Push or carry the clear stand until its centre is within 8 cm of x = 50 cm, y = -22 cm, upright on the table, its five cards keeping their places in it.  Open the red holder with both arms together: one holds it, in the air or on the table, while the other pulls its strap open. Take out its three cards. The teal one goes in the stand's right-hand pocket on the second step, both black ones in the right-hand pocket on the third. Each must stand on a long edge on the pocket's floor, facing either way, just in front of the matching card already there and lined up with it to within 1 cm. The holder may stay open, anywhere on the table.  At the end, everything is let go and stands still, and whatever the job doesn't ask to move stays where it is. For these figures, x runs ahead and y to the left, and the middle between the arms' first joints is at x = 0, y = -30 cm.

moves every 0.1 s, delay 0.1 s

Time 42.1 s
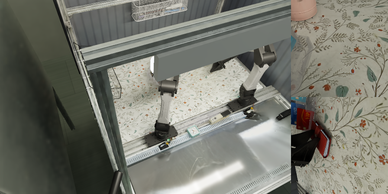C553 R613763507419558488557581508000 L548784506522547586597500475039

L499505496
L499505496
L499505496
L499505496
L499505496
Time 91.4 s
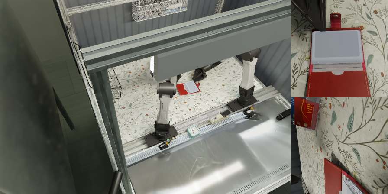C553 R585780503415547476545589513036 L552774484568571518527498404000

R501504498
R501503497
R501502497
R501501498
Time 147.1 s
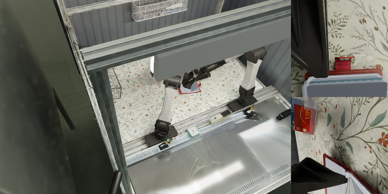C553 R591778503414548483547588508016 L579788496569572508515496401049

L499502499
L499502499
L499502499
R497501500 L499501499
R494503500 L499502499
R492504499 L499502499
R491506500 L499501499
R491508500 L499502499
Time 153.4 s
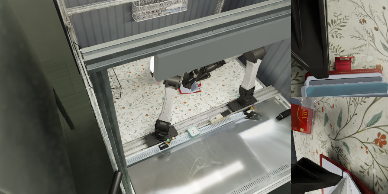C553 R591779503414549483548587509020 L579788496569572508515496401049

R492484498 L499502499
R488482498 L499501499
R484483499 L499502499
R483487498 L499502498
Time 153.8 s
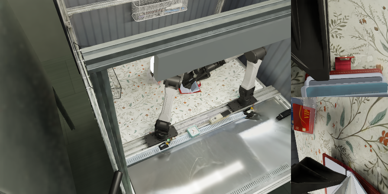C553 R590778502414549482548587508024 L579788496569572508515496401049

R487490500 L499502499
R491492504 L499502499
R493493506503502501500 L499501499
R493496506504501501500 L499502499
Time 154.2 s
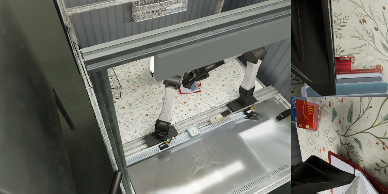C553 R588776501414548480548588506024 L579788496569572508515496401049

R492498505504501501500 L499501499
R492501504503501501500 L499502499
R491503504503501500500 L499502499
R491505503 L499502499
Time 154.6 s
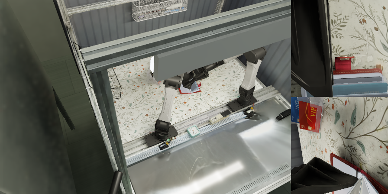C553 R587776501414547481546588508024 L579788496569572508515496401049

R491507501 L499502499
R492506502 L499501499
R494504503 L499502499
R496503503 L499501499
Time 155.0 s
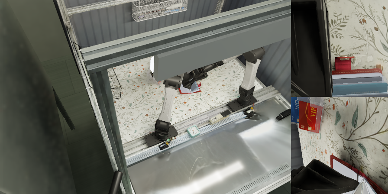C553 R585777501414547481546589508024 L579788496569572508515496401049

R496503502 L499502499
R497503502 L499502499
R497503502 L499502499
R497503501 L499502498
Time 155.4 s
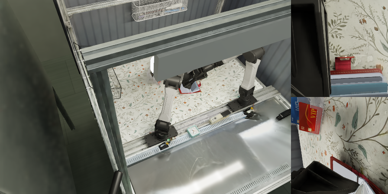C553 R585777501414547482546588509024 L579788496569572508515496401049

R498502501 L499502499
L499502499
L499502499
L499502499
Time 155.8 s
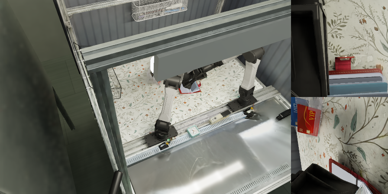C553 R584778502414548483547588509024 L579788496569572508515496401049

L498502499
L499502499
L499502499
L499502499
L497501496
L495501494
L493501491
L491501489
L491501489
L491500489
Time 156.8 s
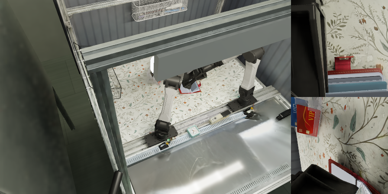C553 R584778502414548483547588509024 L579788496569572509514499401049

R501503500 L490496489497498501500
R502507500 L490491489497498501500
R502509500500500501493 L487488486497497501478
R502509500500500501493 L485485483496496501478
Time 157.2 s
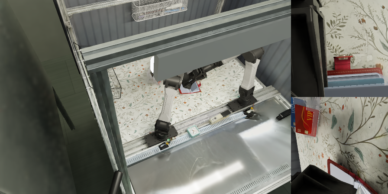C553 R584779502414548483548588508018 L579788496569571509514500401039

R502507499 L484483482496495501488
R502506498500499501496 L483481485497493502481
R502505497500499501493 L484480489498493502472
R503505497 L484478492499492502485
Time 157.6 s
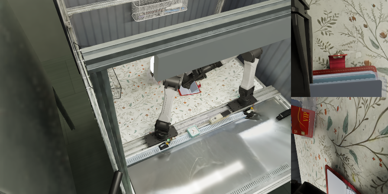C553 R584781502414548483547588508010 L578788491569572507514496401008

R503505497 L484476495501492501500
R503505497 L485474497502493501500
R503504497 L487475500503494501500
R503502496 L489475505505495500500
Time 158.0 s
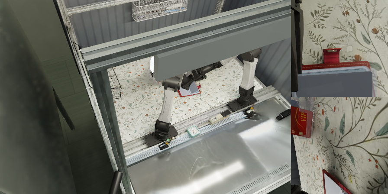C553 R584782502414548483548588508010 L576788487568573506517492402000

R503501497 L489476506505495500500
R503501496 L490476506505495500500
R503501496 L490476508506495500500
R503500497 L490476508506495500500
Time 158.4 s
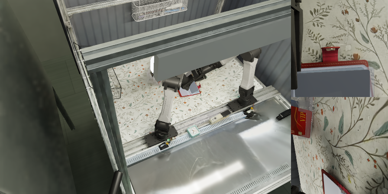C553 R584783502414548482548588508010 L576787487567574507519492402000

R502499498 L492477508506496499500
R501498500 L494483507504497499500
L497492502
hold
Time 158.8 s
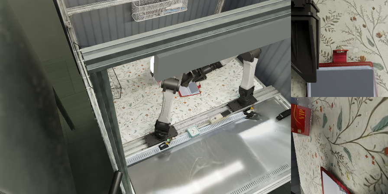C553 R585783501414548482547588509010 L573782489568572513522497403000

L501502499
L501502499
L501502499
L501502499
L501502499
L501502499
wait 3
R499500496499497500500
R498501493498494500500
R498501490497492500500
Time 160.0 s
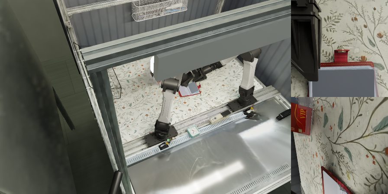C553 R585783501414547481546588509010 L573781489568572513523497403000

R496502490496491500500
R496502492497492500500
R496502490496491500500
R496502488496491500500
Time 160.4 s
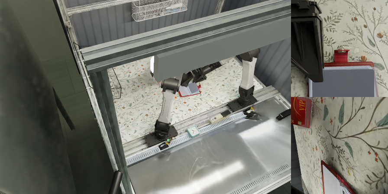C553 R585783499415546474545589510010 L573781489568572513523497403000

R496501490496492499500
R497501492497494499500
R498500495498496499500
R498501497499497500500
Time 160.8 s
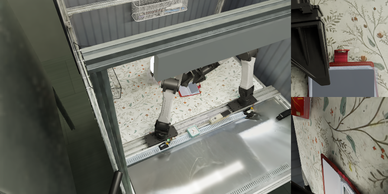C553 R585783497417546468545589511010 L573782489568573513523497403000

R497501498
R496501499
R497500499
R498500499
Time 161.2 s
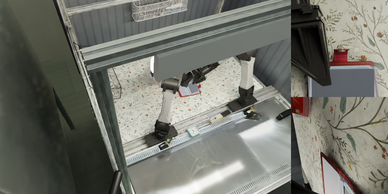C553 R584784496417546467545589511010 L573782489568573513523496403000

hold
hold
hold
R500502500499500502495
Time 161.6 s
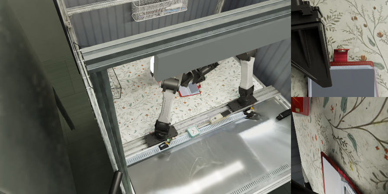C553 R584784496418545466545589511010 L573782489568573513523496403000

R501503501499500504495
R501503501499501503496
R501501501
hold
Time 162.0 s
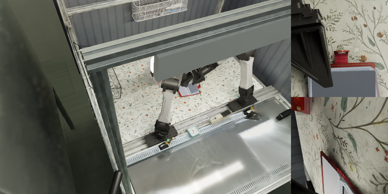C553 R584784496417543465542590511001 L573782489568573513523496403000

R502501500
R502501500498501504507
R502500499497501508500
R501500499495501512500
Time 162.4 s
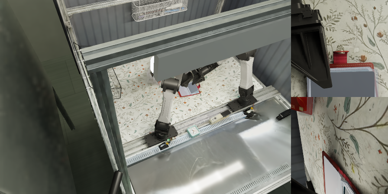C553 R584784496416541465540591511001 L573782489568573513523496403000

R501499500495501513500
R499496501495501515500
R498495501496500515500
R498494502498500511500
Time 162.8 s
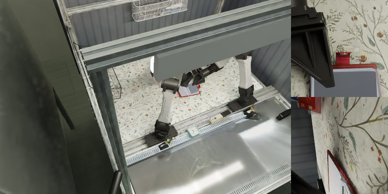C553 R584784495410526464526596506001 L573782489568573513523496403000

R498497502499500506500
R498500503
hold
hold
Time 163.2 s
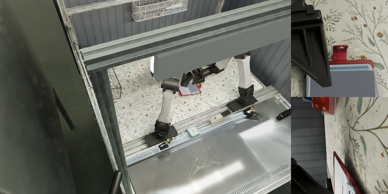C553 R584783496409521464520598506001 L573782489568573513523496403000

hold
hold
hold
hold
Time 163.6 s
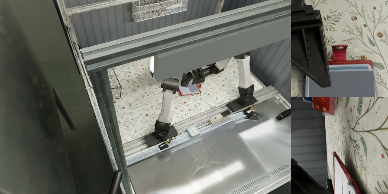C553 R583783496409521464520598505001 L573782489568573513523496403000

R501503499 L506501499500499502500
R501504499 L511503498500498504500
R500504499 L515505498500497506500
R500504499 L515505500501496507500
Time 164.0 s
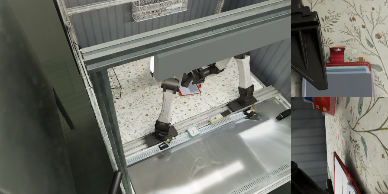C553 R583783496409520464520598506001 L576782487566574511522495403000

R500504499 L510504504502495507500
R501504500 L504501508503495505500
R501504500 L500499510504496503500
R501504499 L499501511504497502500
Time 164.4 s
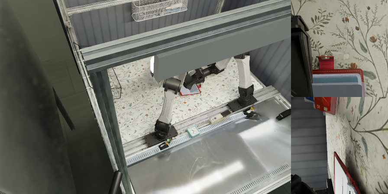C553 R583783496409520464519598506001 L579784486563577511524495403000

R500504499 L499504510504497502500
R501504499 L499505509503498501500
R501504500 L499507509504498501500
R501504500 L499510508504498502500
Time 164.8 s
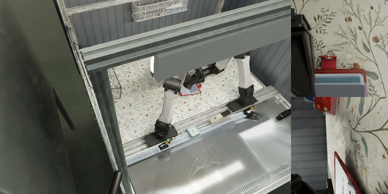C553 R583783496409520464519598506001 L579784486562577512525495403000

R500503499 L499510508504498502500
R500503500498501498500 L499509508504499502500
R500503500497501498500 L499508508503499502500
R500503500497501498500 L499508508503499502500
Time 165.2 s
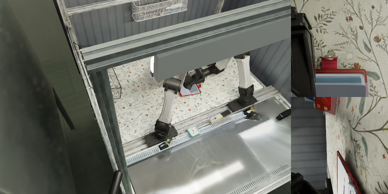C553 R584783496409520464519598507001 L579785486563577512525495403000

R500503500497501498500 L498507508503499502500
R500502500497501497500 L499506508504499502500
R500502500497501497500 L498505508504499502500
R500502500496501497500 L499505507503499501500
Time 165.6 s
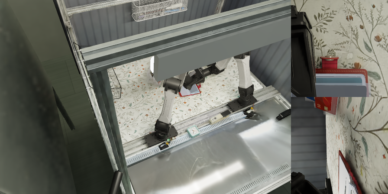C553 R584784496409520464518598508002 L579786486563577512525495403000

R500502500496501497500 L499504507503499501500
R500502500496501497500 L499504507503499501500
R500502500496501497500 L499504507503499501500
R500502500497501497500 L499504507503499501500
R500502500497501497500 L499504507503499501500
R500502500497501497500 L499504507503500501500
R500502500497501497500 L499504507503500502500
R500502500497501497500 L499504507503500502500
R500502500497501497500 L499504507503500502500
R500502500497501497500 L496505506503500502500
R500502500497501498500 L493505505503500502500
R500502500497501497500 L490506504503500502500
R500502500497501497500 L489507503503500502500
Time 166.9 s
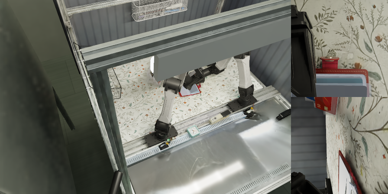C553 R584784496409520464518598508002 L579786486563577513526495404000

R500502500497501497500 L489506503503500502500
R500502500497501498500 L486506502503500503500
R500502500497501497507 L483506501502499503500
R500502500497501497500 L484504501502499503500
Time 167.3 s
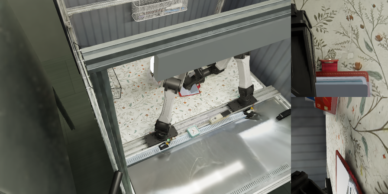C553 R584784496409520464518598508004 L579787486564575513525496403000

R500502500497501497500 L485503500501499504500
R500502500496502497500 L489501499501499503500
R500502500496502497500 L491500499500499503500
R500502500496502497500 L491500499500499503500
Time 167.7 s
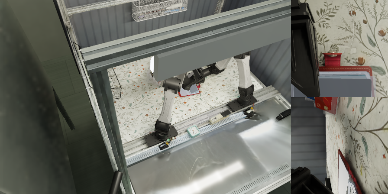C553 R584784496409520464518598508003 L577788487564576514525497403000

R500502500496501497500 L491500498500499503500
R500502500496501497500 L491500498500499503500
R500502500496501497500 L491500498500499503500
R500502500496501497500 L492500498499499503500
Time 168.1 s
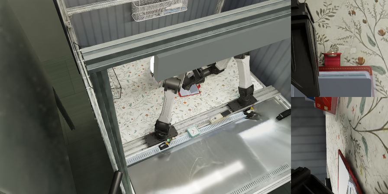C553 R584784496409520464518598508003 L577788487564576515524498403000

R500502500497501497500 L492500498499498503500
R500502500497501497500 L495499497
R500502500496501497500 L496500497
R500502500496501497500 L497500496
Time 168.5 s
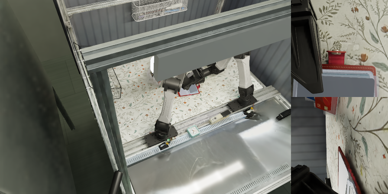C553 R584784496409520464518598508003 L576788488562577516525500403000

R500502500496501497500 L498501495
R500502500497501497500 L498501495
R500502500496501497500 L499501495
R500502500496502497500 L499501495
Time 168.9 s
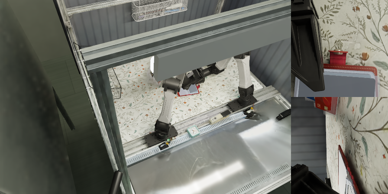C553 R584784496409520464518598508002 L575788488562577517526500403000

R500502500496501497500 L500502496
R500502500497501497500 L500502496
R500502500497501497500 L500502496
R500502500497501497500 L500502496
R500502500497501497500 L500501497
R500502500497501497500 L500501497
R500502500497501497500 L500501497
R500502500497501497500 L500501497
R500502500497501497500 L500501497
R500502500497501497500 L500501497
R500502500497501497500 L500501497
R500502500497501497500 L500501498
R500502500497501497500 L500501497
R500502500496501497500 L500501498
R498502500496501497490 L498496500499505500500
R497502500497501497498 L497491501499509500500
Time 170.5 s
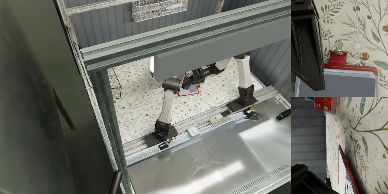C553 R584784496409520464518598508002 L575787488562577517526500403000

R497502500497501497498 L500487502499509500500
R497502500497501497499 L505487503500507499500
R497503500497501498499 L513486510503506497500
R497503500498501498499 L519487515506506496500
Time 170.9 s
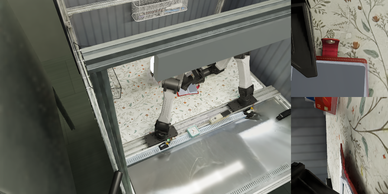C553 R584783496409520464519598507001 L571785484559580508523493403000

R498503499498501498499 L523489518508505496500
R498504499 L527489526511505494500
R498504499 L531487531513505493500
R498505499 L533487531514505492500
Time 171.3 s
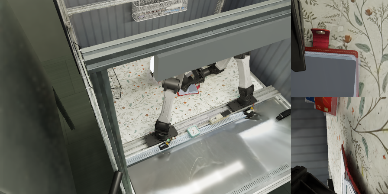C553 R583783497409520464519598505001 L571786481556583503523488403000

R498505499 L531487531514505492500
R498505499 L529486531514505492500
R498505499 L527486532514504491500
R498505499 L527486532514504491500
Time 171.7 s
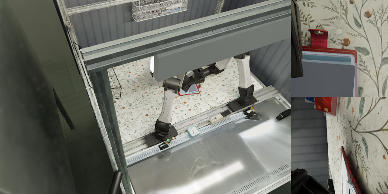C553 R583783497409520464519598505001 L572787481556583503523488403000

R498505499 L526486531515505491500
R498505499 L526486531515505491500
R498505499 L525486531515504491500
R498505499 L521487529514503492500
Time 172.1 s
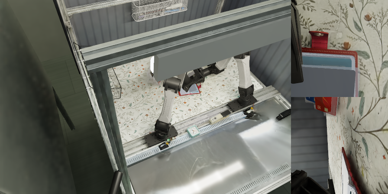C553 R583783497409519464519598505001 L574786482557582503522489403000

R498505499 L515488525512502493500
R498505499 L513489522511502493500
R498505499 L513489522511502494500
R498505499 L512490522511502494500
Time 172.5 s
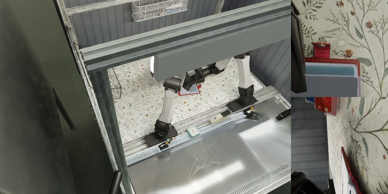C553 R583783497409519464519598505001 L576786483558582504521490403000

R498505499 L512490522511502494500
R498505499 L511490522510502494500
R498505499 L511490520510501495500
R498506499 L509490518509501495500
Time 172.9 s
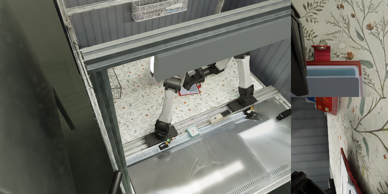C553 R583783497409519464519598504001 L577786484559581504520491402000

R498506499 L508491518509500496500
R498506499 L508491517508500496500
R498506499 L507491517508500497500
R498506499 L506492517508500497500
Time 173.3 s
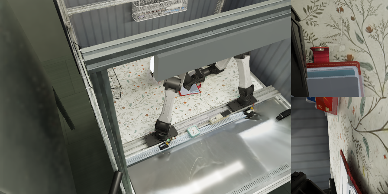C553 R583782497409519464518598504001 L577785484560580504519491402000

R498506499 L506492517508500497500
R498506499 L506492517508500497500
R498506499 L506492517508500497500
R498506498 L506492517508500497500
R498506499 L506492517508500497500
R498506499 L505492517508500498500
R498506499 L505492517508500498500
R498506498 L505492517508500498500
R498506498 L505492517508500498500
R498506498 L500494516508500498500
R498506499 L494495515508500498500
R498506499 L489497514508500498500
R498507499 L485498511508500498500
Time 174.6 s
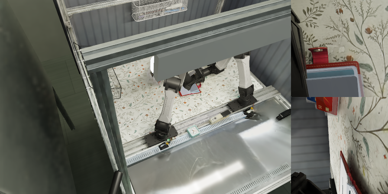C553 R583782497409519464519598504001 L577785485561579504518492402000

R498507498 L487499509507499499500
R498507498 L489500503504499500500
R498507498502501498499 L491495496
R498507498502501498499 L492491494
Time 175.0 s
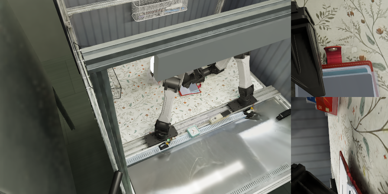C553 R583782497409518464519598503001 L576785489563577509518497402000

R498507498502501498499 L492487494
R498507498502501498499 L492482494
R498507498502501498499 L492482494
R498507498502501498499 L492483494
R498508498503501498499 L497484494
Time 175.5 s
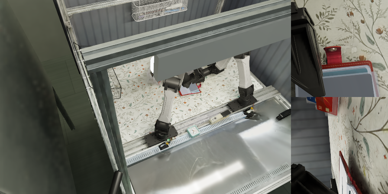C553 R583782497409518464519598502001 L576785489563577509517498402000

R498508498503501498499 L500484495
R498508498503501498499 L501485496
R498508498503500498499 L504485497
R498508498503500499499 L506486498
R498508498503501498499 L509487498
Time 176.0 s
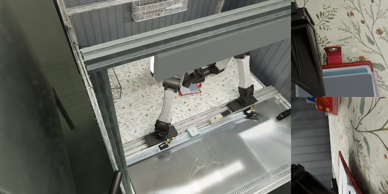C553 R583782497409518463519598501001 L576784489563578509518497402000

R498508498504501498499 L510488499
R497509498504501498499 L509488499
R497509498504501498499 L509488499
R497509498504501498499 L509488500
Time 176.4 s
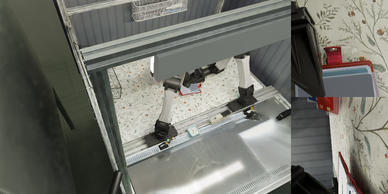C553 R584782497409517463518598501001 L576784489561579510520497402000

R497509498504501498499 L509488500
R497509498504501498499 L508488500
R497509498504501498499 L508488500
R497510498504501497499 L507489500502501498500
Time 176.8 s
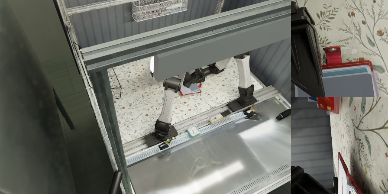C553 R584781497409517462518598501001 L577784489560579509520496402000

R496510498505502497499 L506490501502501498500
R496510498505502497499 L505490502502501498500
R496510499505502497499 L504491502502501498500
R496510499505502497499 L503491502503501498500
